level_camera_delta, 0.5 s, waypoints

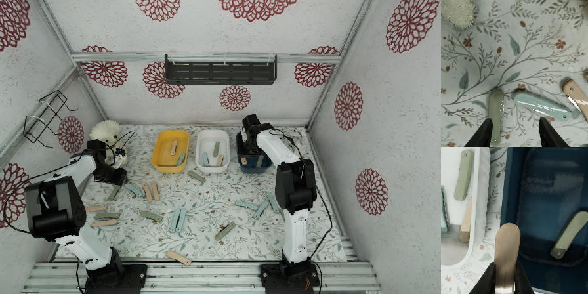R 110 767 589, -18 94 30, 98 16 8, 22. L -434 811 479, 7 96 26, 98 -2 -21, 49. Camera 879, 1 77 64, 100 -1 0

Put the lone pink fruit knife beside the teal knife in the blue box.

R517492520501492505478 L483498482508509499501
